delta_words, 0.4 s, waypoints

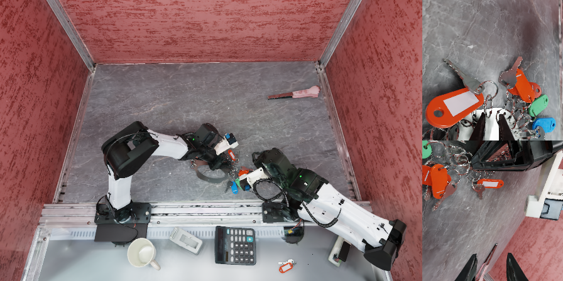R 161 844 361, -33 66 68, -53 -72 44, 29. L 65 947 380, 74 66 -11, 28 -46 -85, 13. Camera 968, 0 89 46, 100 1 0

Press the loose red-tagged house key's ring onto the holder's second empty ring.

R open 1 L left 11 up 11 away 1 tipaway 0 close 1
